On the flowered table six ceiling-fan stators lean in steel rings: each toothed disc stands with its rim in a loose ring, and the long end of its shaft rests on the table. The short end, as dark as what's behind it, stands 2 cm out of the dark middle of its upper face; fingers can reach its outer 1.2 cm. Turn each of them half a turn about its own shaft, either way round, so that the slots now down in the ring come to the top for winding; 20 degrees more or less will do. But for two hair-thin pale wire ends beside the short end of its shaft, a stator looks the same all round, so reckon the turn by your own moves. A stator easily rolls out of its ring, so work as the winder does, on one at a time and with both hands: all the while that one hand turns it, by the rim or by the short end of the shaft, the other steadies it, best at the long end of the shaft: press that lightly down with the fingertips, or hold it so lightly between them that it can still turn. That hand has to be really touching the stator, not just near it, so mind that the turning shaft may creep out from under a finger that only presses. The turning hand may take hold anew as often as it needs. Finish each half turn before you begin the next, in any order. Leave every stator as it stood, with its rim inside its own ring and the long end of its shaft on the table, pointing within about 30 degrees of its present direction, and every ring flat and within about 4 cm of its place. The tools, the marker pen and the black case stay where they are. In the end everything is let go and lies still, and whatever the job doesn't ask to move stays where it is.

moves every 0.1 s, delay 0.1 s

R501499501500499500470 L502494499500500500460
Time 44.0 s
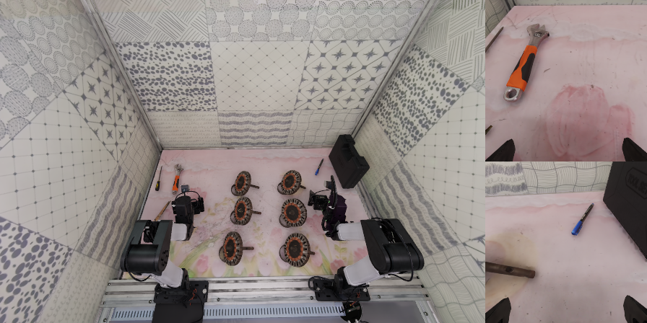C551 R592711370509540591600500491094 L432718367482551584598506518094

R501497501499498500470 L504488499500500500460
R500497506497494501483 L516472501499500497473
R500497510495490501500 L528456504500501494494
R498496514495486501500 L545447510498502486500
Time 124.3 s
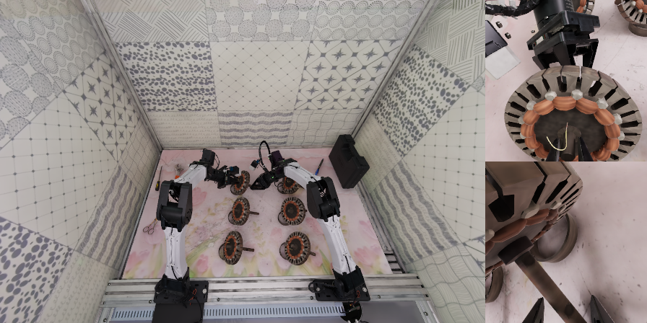C551 R510723384423563490535555576037 L492708385581557512494528404016

R501497501 L505500497536527505490
R501497501 L506500497521517503490
R501497501 L506499497512510501490
R501497501 L506499497508508501490
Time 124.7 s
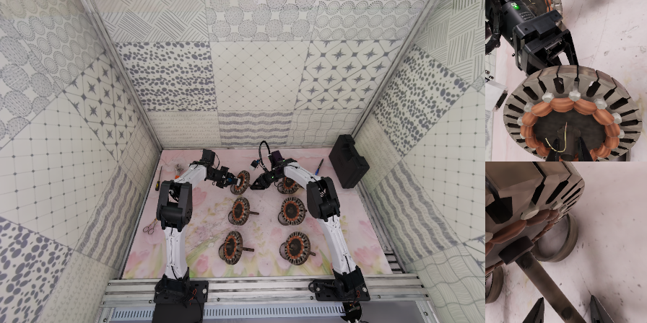C551 R510723384423563489535556575037 L492708385581557512471557423016

R501497501 L505500497506506500490
R501497501 L505500496505506500490
R501497501 L505499497504505500490
R501497501 L505499497502504500490
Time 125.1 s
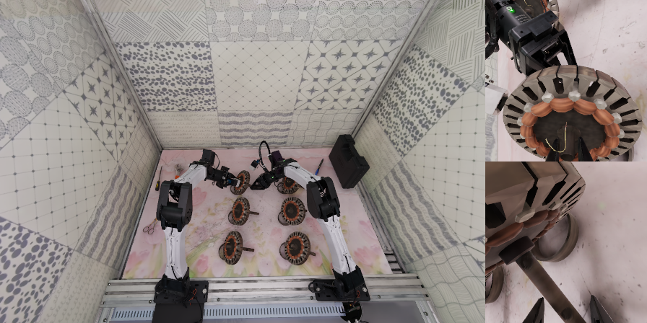C551 R510723384423562489535556575037 L492708385581557512469560426016

R501498501 L505500497501503500490
R501498501 L505499497
R500498501 L505499497
R500498500 L504499497
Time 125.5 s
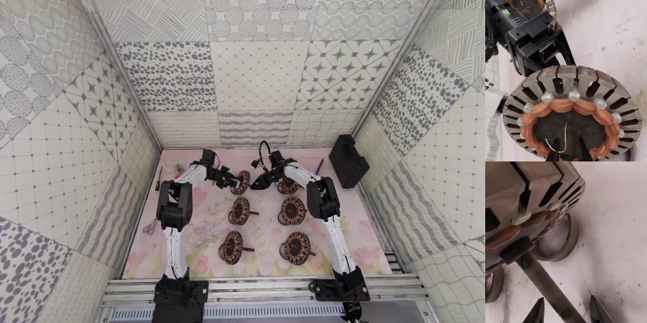C551 R510722384422562489535556575037 L492708385581557512466562429016

R500498501 L504500497
L504499497
L504499497
L504500497
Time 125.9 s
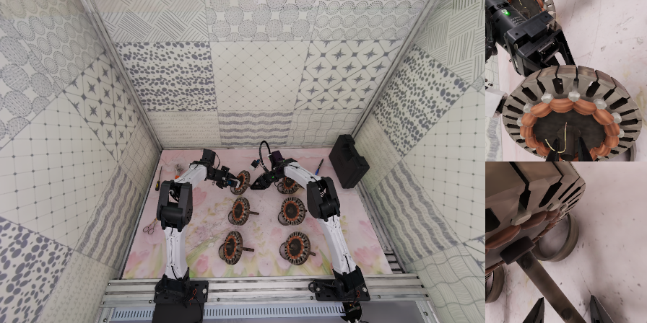C551 R510722384422562489535556575037 L492708385581558512466562430016

L504500497
L504500497
L504499497
L504499497
L504500497
L504499497
L504499497
L504499497
R502497500500500500520 L502498497498500498534
R503496501500500500520 L501497497498500498534
R511490500500500499511 L491492497498500498526
R515484498 L478490497496498499500
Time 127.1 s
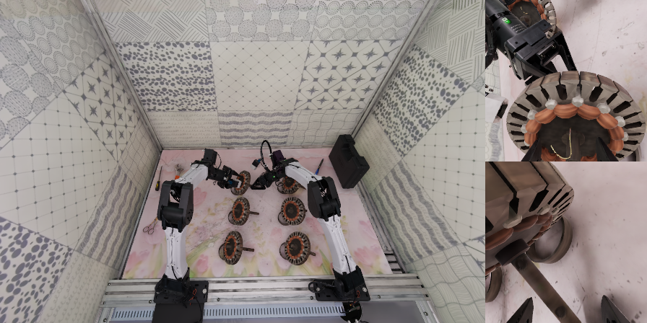C551 R511722386422562491536556575056 L494707384581557510465563431048

R517480496 L471485498497497499500
R517475495 L466479503499496498500
R509475493 L470480507501495498500
R502477491500497501500 L474481509502495498500
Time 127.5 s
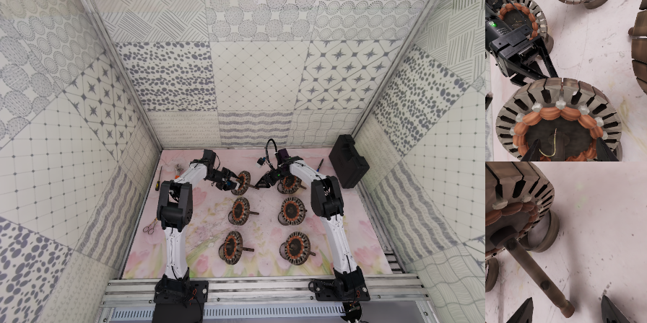C551 R518721388422563492538555574056 L492707380581558505462558428048

R496482490500496501500 L481483509503495498500
R495485490499497500500 L484483510503495498500
R495487490499497500500 L485484511504495498500
R495487490 L485484511504495498500
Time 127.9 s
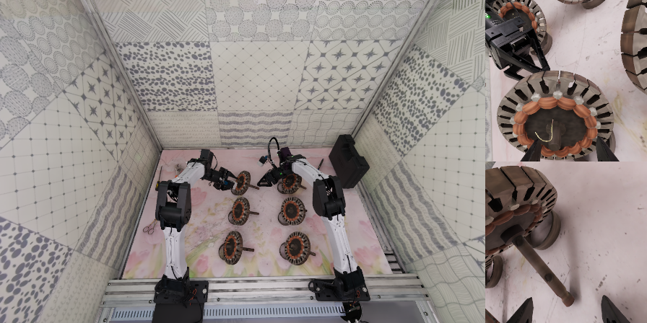C551 R519719388422562493537555575056 L490706380581559504462558428048

R496488493 L486485510504495498500
R496490495 L490487508503496498500
R496494496 L496492505502498499500
R497499497 L500499502
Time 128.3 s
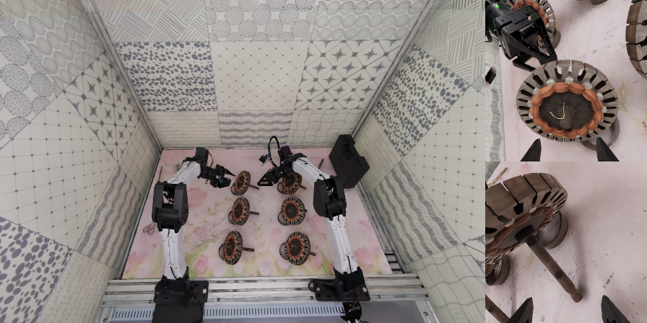C551 R519716387422562491536555575056 L486702382582557510466561429048

R498502498 L501503501
R500503499 L501503501
R501503500 L501503500
R501503500 L501503500
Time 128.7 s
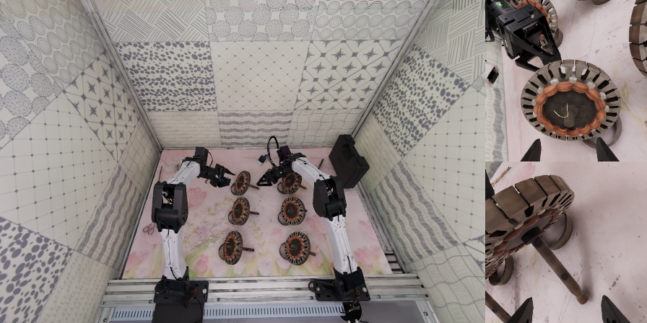C551 R518715386422562491535555575056 L486702383582557510466561429048

R501503500 L500503500
R501503500 L500503500
R501503500 L500503500
R501503500 L500503500
R501503500 L500503500
R501503500 L500503500
R500502500 L500503500
L499503500
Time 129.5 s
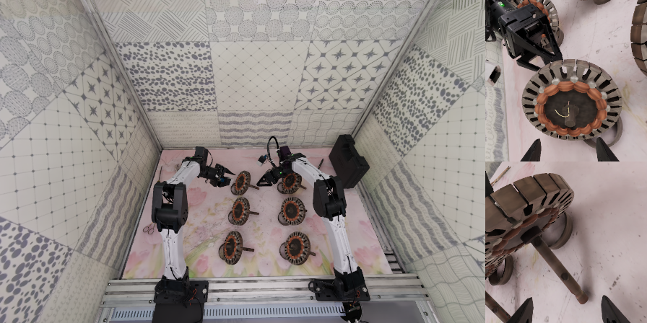C551 R518716386422562491535556575056 L486701383582557510467562429048

L499503500
L500503499
L500504499
L500504499
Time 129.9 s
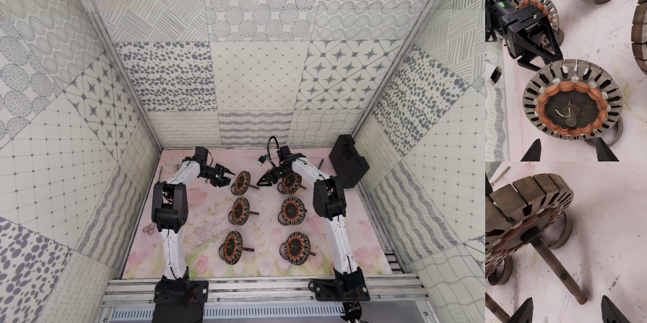C551 R518716386422562491535555576056 L486701383582557511467562429049

L499504499
L500503499
L500503499
L500502499
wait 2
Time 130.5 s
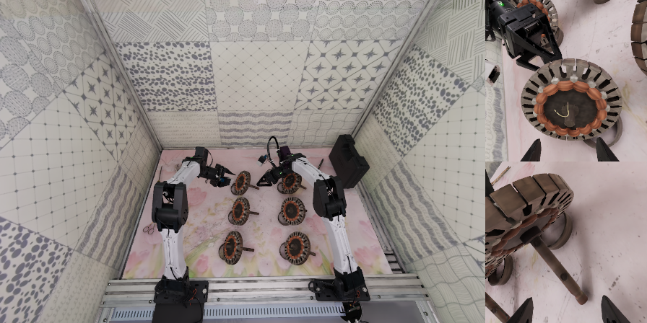C551 R518716386422562491535555576056 L486702383582557510467561428049

hold
hold
hold
hold
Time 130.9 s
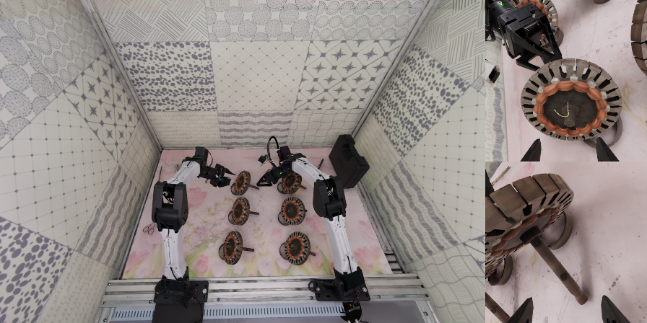C551 R518716386422562491535555576056 L486702383582557510467561428049

done
